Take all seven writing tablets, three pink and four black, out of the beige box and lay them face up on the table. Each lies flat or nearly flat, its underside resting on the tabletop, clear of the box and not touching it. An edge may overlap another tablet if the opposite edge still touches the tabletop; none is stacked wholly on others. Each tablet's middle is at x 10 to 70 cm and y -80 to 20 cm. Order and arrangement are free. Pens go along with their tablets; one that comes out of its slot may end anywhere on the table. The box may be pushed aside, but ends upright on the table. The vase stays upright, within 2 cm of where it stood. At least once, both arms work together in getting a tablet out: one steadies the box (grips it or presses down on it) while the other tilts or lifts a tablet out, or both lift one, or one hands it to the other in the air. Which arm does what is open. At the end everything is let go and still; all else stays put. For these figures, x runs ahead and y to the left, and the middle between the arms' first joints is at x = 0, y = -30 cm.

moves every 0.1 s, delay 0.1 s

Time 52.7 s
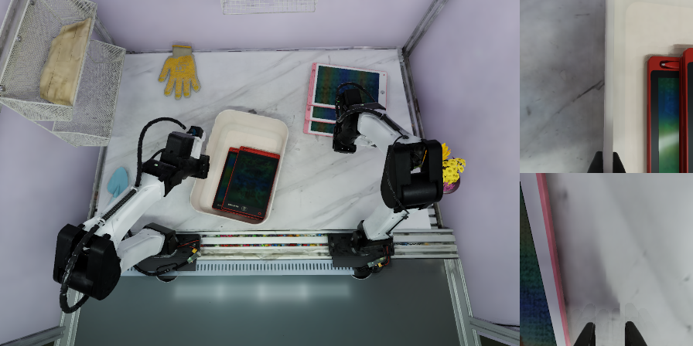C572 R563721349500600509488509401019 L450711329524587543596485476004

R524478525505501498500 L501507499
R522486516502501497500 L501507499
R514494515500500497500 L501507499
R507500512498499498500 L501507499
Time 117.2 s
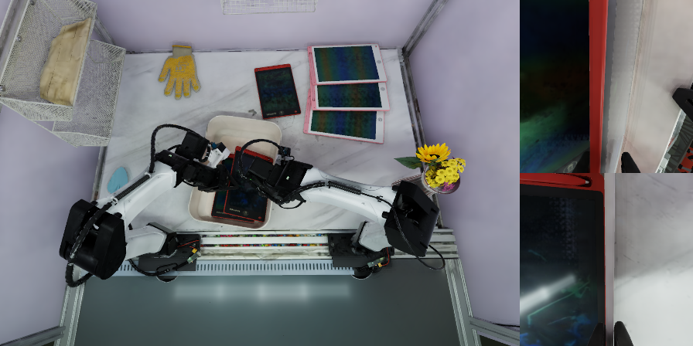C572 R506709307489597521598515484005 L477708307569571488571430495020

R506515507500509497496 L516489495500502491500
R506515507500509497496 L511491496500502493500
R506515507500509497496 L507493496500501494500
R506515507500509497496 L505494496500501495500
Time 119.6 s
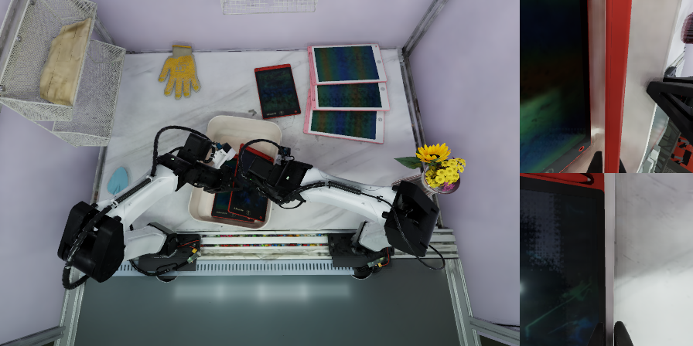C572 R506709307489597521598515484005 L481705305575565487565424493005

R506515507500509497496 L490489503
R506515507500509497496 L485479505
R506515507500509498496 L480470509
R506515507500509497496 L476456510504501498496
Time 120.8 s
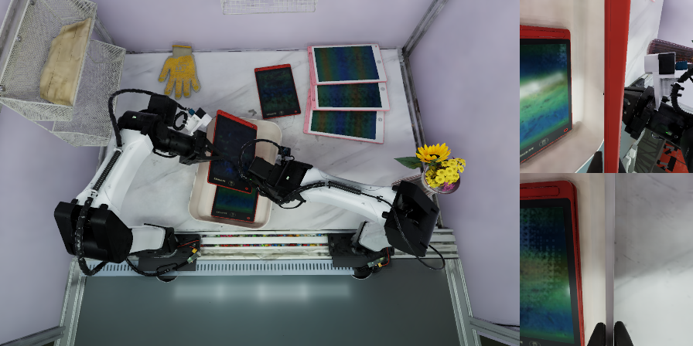C572 R506709307488597522598515484005 L469679323579561493561421498005

R506515507500508497496 L501497539502496496496
R506515507500508497496 L501499550502495496496
R506515507500508497496 L500501542502495497496
R506515507500508497496 L501501542502495496496
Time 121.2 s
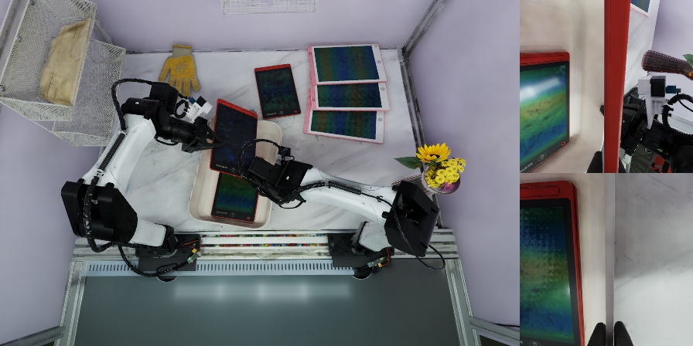C572 R506709307488597522598515484005 L470680334581558495558419501005

R506515507500508497496 L502501544502495496496
R506515507500508497496 L503502553502494495496
R506515507500508497496 L501503544502494496496
R506515507500508497496 L501504543502494496496
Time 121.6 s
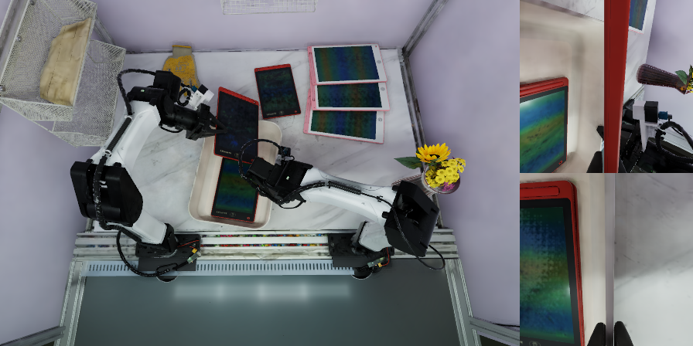C572 R506709307488597522598515484005 L471681344583556498556417503005

R506515507500508497496 L501503546502494496496
R506515507500508497496 L503504555502494495496
R506515507500508497496 L501504545502495496496
R506515507500508497496 L500506543502494496496
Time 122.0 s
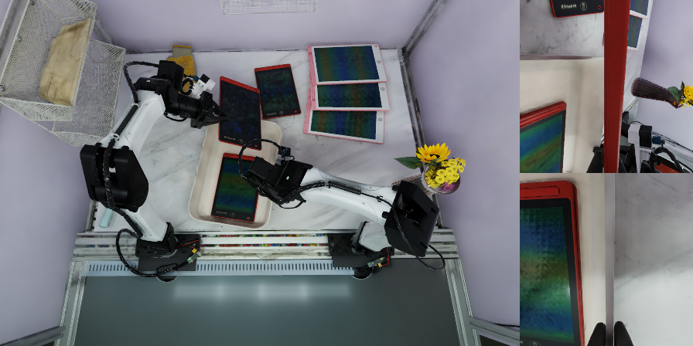C572 R506709307488597522598515484005 L473683355585553501553416505005

R506515507500508497496 L501506545502494496496
R506515507500508497496 L502508554502493495496
R506515507500508497496 L500507545502494496496
R506515507500508497496 L500510543502494496496
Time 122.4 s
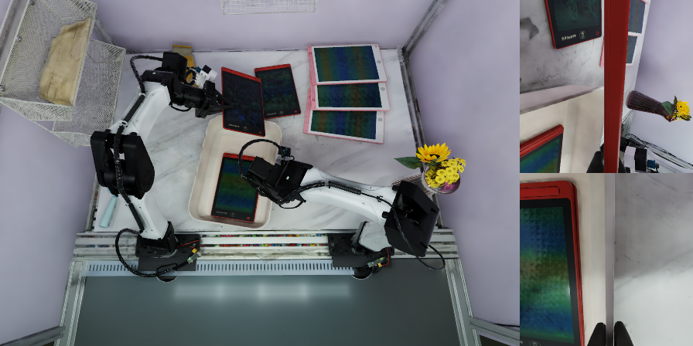C572 R506709307488597522597515484005 L475686368586550505550414508005

R506515507500508497496 L500510545502494496496
R506515507500508497496 L501512553503494496496
R506515507500508497496 L499511544503495497496
R506515507500508497496 L498514542503495497496
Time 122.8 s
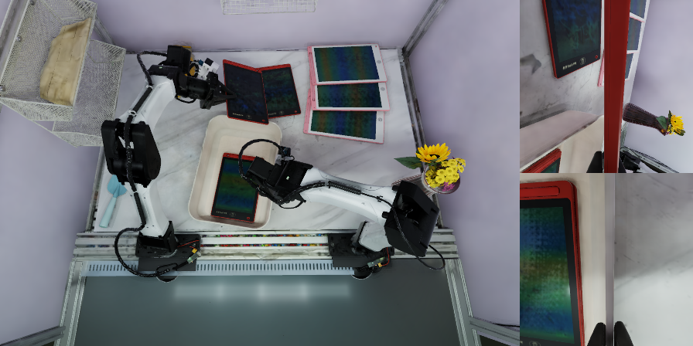C572 R506709307488597522597515484005 L476690378587548508547413511005

R506515507500508497496 L498516543503494497496
R506515507500508497496 L499519551504494496496
R506515507500508497496 L498517541504494497496
R506515507500508497496 L497520540504494497496
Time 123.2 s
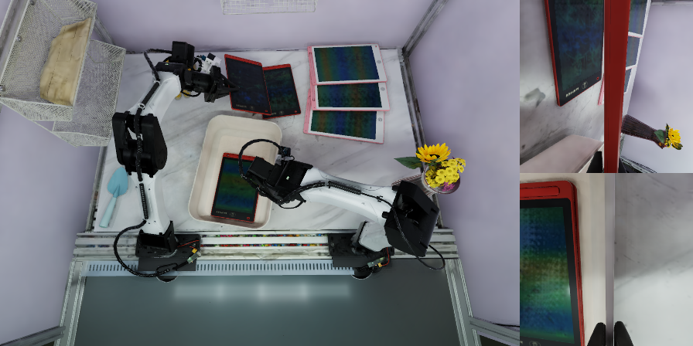C572 R506709307488597522597515484005 L478694387588546511545412513005

R506515507500508497496 L497521541504494497496
R506515507500508497496 L498525548505494497496
R506515507500508497496 L497522539505495498496
R506515507500508497496 L496523533504495498496
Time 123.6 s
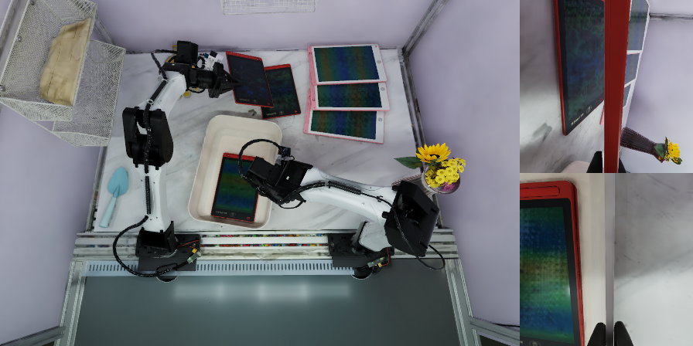C572 R506709307488597522597515484005 L479701396589544515542410514005

R506515507500508497496 L495520529505495499496
R506515507499508497496 L495518531506495499496
R506515507500508497496 L495518528506496499496
R506515507500508497496 L494518523505496499496
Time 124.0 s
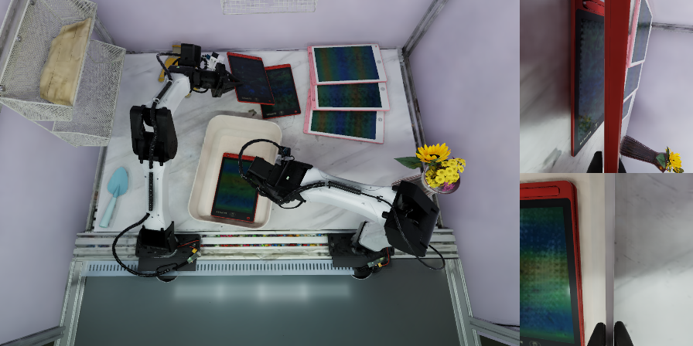C572 R506709307488597522597515484005 L480707401589543517540410516005

R506515507500508497496 L493517518505497500496
R506515507499508497496 L493515515505497500496
R506515507500508497496 L493515513505498500496
R506515507500508497496 L492515512504498500496
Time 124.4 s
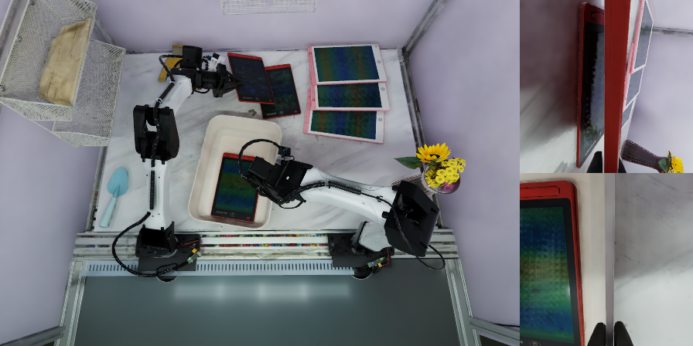C572 R506709307488597522597515484005 L480710404589542519539409515005

R506515507500508497496 L492518511503498501496
R506515507500508497496 L492521510503498501496
R506515507500508497496 L492521510503498501496
R506515507499508497496 L492518510503498501496
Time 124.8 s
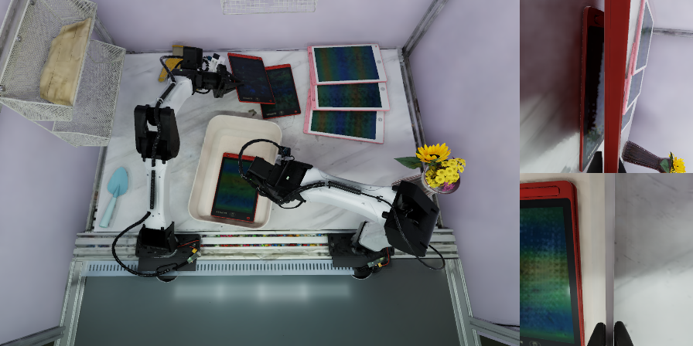C572 R506709307488597522597515484005 L480711404589541519539409514005

R506515507499508497496 L492517509503498501496
R506515507500508497496 L492517508502498501496
R506515507500508497496 L492517508502498501496
R506515507500508497496 L492516508502498501496
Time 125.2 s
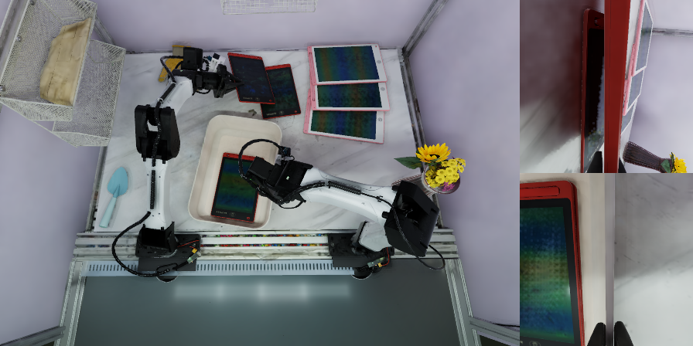C572 R506709307488597522597515484005 L480712404589541519539409514005

R506515507500508497496 L492516508502498501496
R506515507500508497496 L492515507
R506515507499508497496 L493513505500497502496
R506515507500508497496 L494511503499497502496
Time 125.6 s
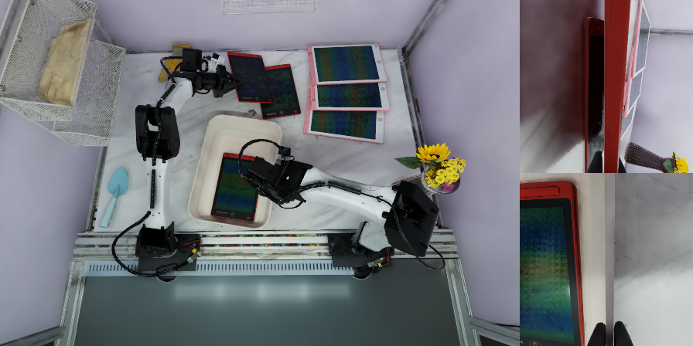C572 R506709307488597522597515484005 L479713406590539520537408510005

R506515507500508497496 L496510501498497503496
R506515507500508497496 L497509500497498503496
R506515507499508497496 L497509500497498503496
R506515507499508497496 L497508499497498502496
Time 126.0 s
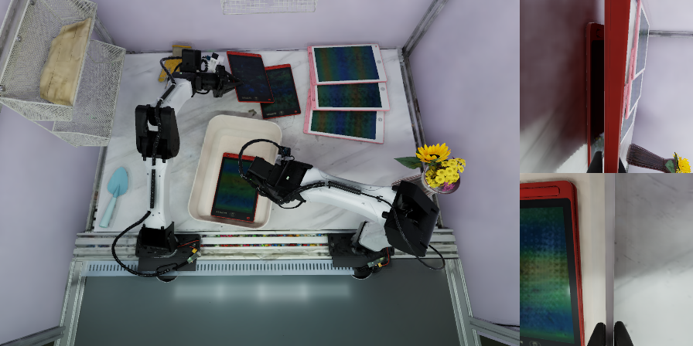C572 R506709307488597522597515484005 L479713406590538521537408509005

R506515507500508497496 L498507499496498502496
R506515507500508497496 L498508499496498502496
R506515507499508497496 L498507499497498502496
R507515507499508497496 L498507499497498502496
R506515507500508497496 L498507499497498502496
R506515507500508497496 L498507499497498502496
R506515507500508497496 L498507499497498502496
R506515507500508497496 L498506499497499502496
R506515507499508497496 L496512499496499505516
R506515507499508497496 L495519499496499509516
R506515507500508497496 L493520497496500512512
R506515507500508497496 L498498500503505509500
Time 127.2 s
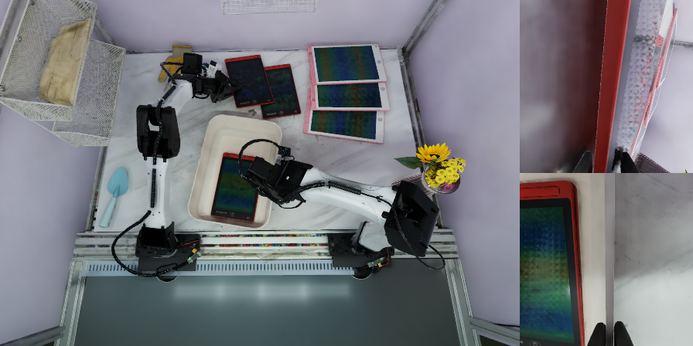C572 R506709307488597522597515484005 L476722405584550521546414521019

R506515507500508497496 L496498499504506511500
R506515507499508497496 L493504496502506512500
R506515507500508497496 L487503493502506509500
R506515507500508497496 L480502490501505506500
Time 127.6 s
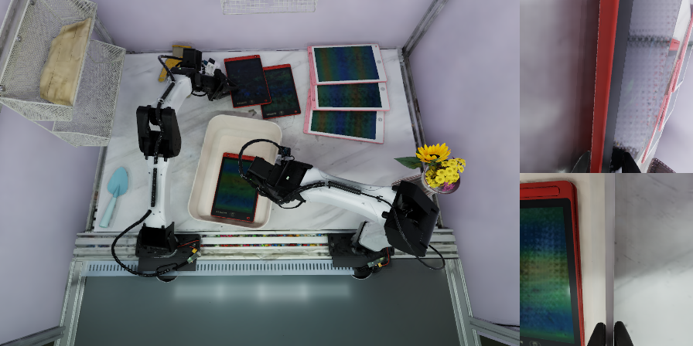C572 R506709307488597522597515484005 L473723406578560521556420520021

R507515507499508497496 L480486489499504506500
R507515507500508497496 L478471489497503508500
R506515507500508497496 L481449482497502507500
R506515507499508497496 L488429476499502503500
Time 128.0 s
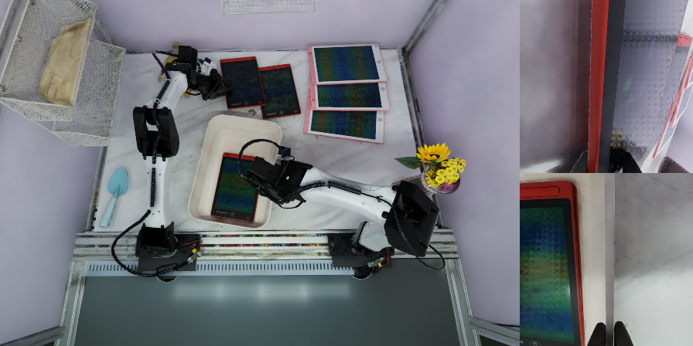C572 R506709307488597522597515483005 L467722404573566518563425520022

R507515507499508497496 L497422460501505502500
R507515507500508497496 L505426470506507499500
R507515507499508497496 L512420467511510498500
R506515507499508497496 L516430486515510494500
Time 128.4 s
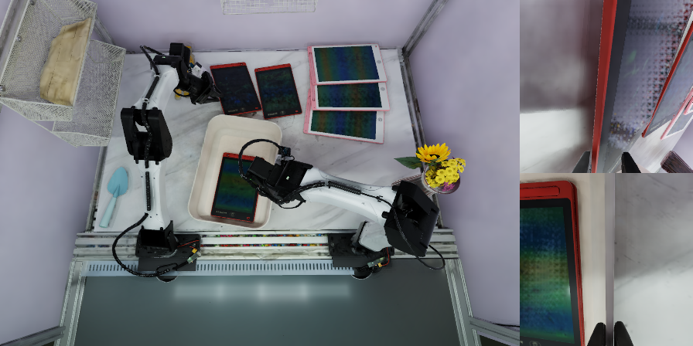C572 R506709307488597522597515483005 L459713392562578510572438531020

R507515507500508497496 L517436478514511496500
R506515507500508497496 L519439477515512496500
R506515507499508497496 L520440468514513498500
R507515507499508497496 L521440478516512496500
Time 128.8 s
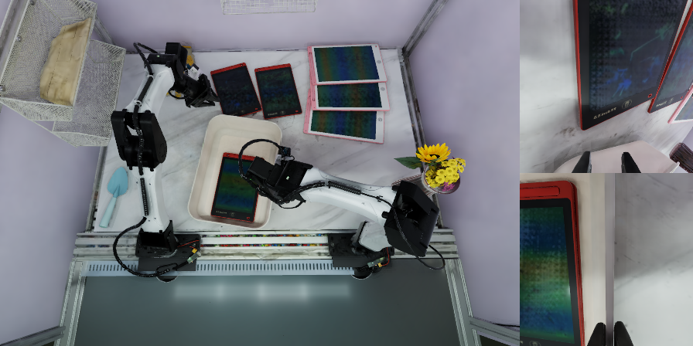C572 R506709307488597522597515483005 L458708382557582505577444530020

R507515507500508497496 L520441479517512496500
R506515507500508497496 L519446476516512496500
R506515507499508497496 L519449469514513498500
R507515507499508497496 L520450479515512496500
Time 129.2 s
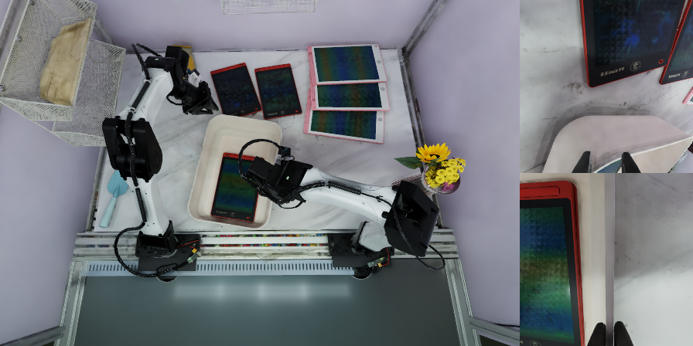C572 R506709307488597522597515483005 L458703371550586501583451525020

R507515507500508497496 L520451478515512496500
R507515506499508497496 L519454474514512496500
R507515507499508497496 L519456466513512497500
R507515507499508497496 L520456477513511495500
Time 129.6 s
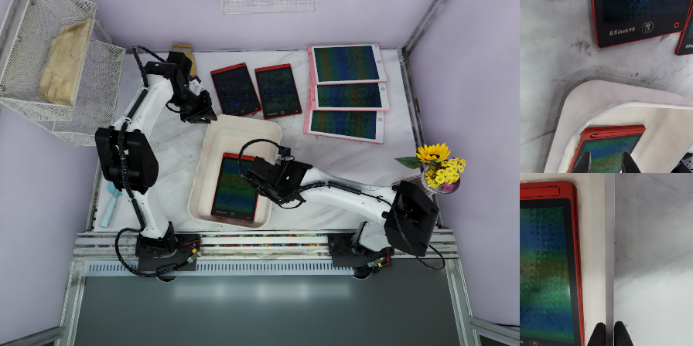C572 R506709307488597522597515483005 L457699359543590498589458519020

R507515507500508497496 L520457477514511495500
R506515506499508497496 L518461474513511495500
R507515506499508497496 L518464465512512497500
R507515507499508497496 L519463476512511494500
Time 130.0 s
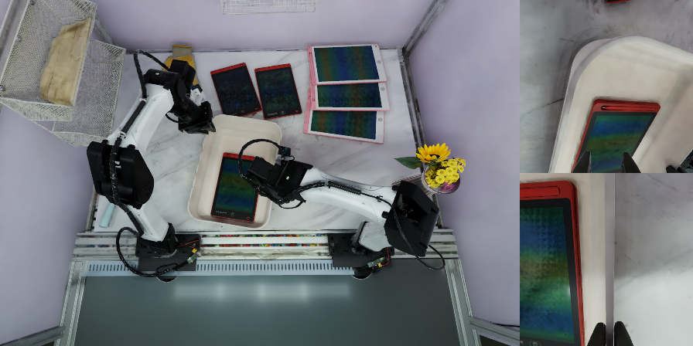C572 R506709307488597522597515483005 L457696346533594495594467513020

R507515507499508497496 L519465476512511494500
R507515506499508497496 L517469473511511495500
R507515506500508497496 L516472463510512496500
R507515506500508497496 L519470473511511494500
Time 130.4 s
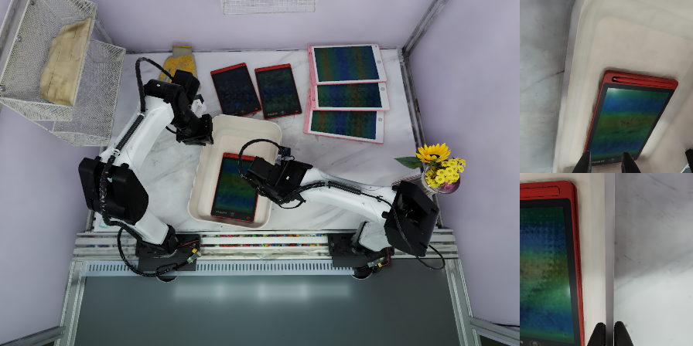C572 R506709307488597522597515483005 L456694337526596493596474507020

R507515507499508497496 L517474474510510494500
R507515507499508497496 L516481473510510494500
R507515506500508497496 L516486464508511496500
R507515506499508497496 L517483474508509493500
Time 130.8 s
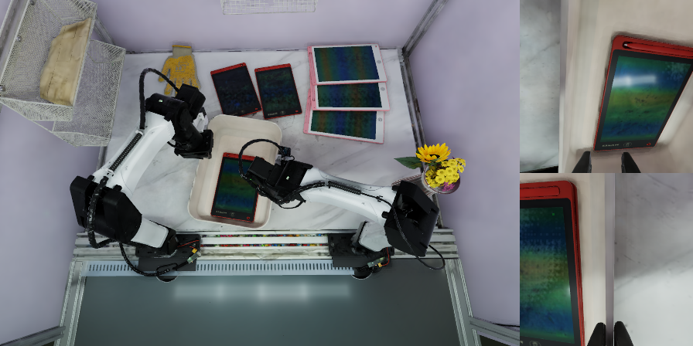C572 R506709307488597522597516483005 L455694325518598492598482499020

R507515507499508497496 L517489479508507492500
R507515507499508497496 L516500480508506492500
R507515507500508497496 L516509475507507493500
R507515506499508497496 L521501486508507490500
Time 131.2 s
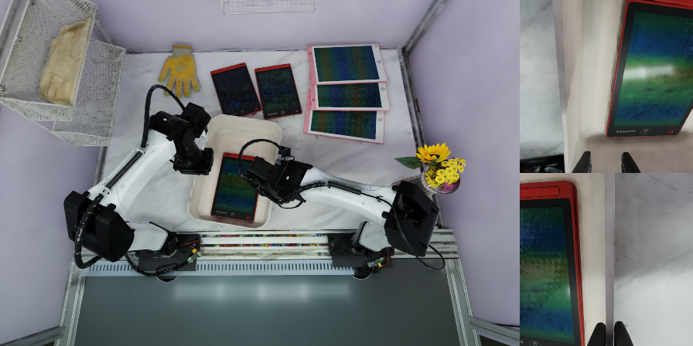C572 R506709307488597522597516483005 L453698313509599489599490493020

R507515506499508497496 L523505497509505488500
R507515506499508497496 L523510503509504487500
R507515507500508497496 L523515501508504487500
R507515506499508497496 L525511503509504486500
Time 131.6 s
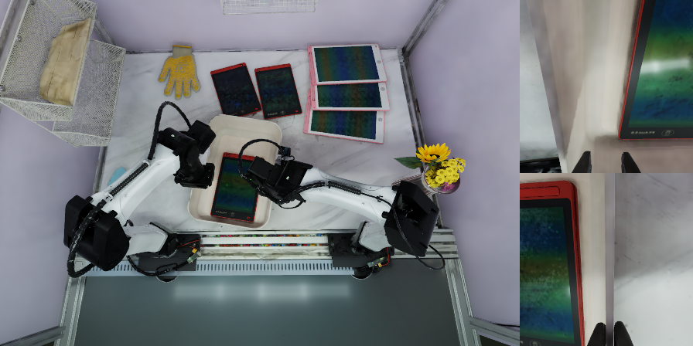C572 R506709307488597522597516483005 L451706306503599487599495489020

R507515506499508497496 L528501509510504484500
R507515506499508497496 L529498512510503483500
R507515506499508497496 L529496514510503483500
R507515506499508497496 L529497513509503484500
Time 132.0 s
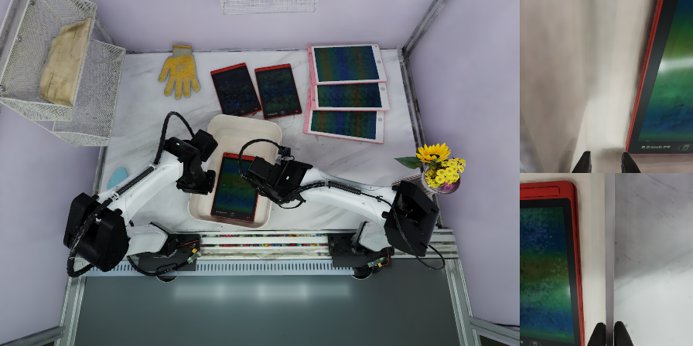C572 R506709307488597522597516483005 L450712305502599487599497488020

R507515506499508497496 L528496512508503484500
R507515507499508497496 L529495513508503484500
R507515506499508497496 L527496511507503484500
R507515506499508497496 L526497510506503485500
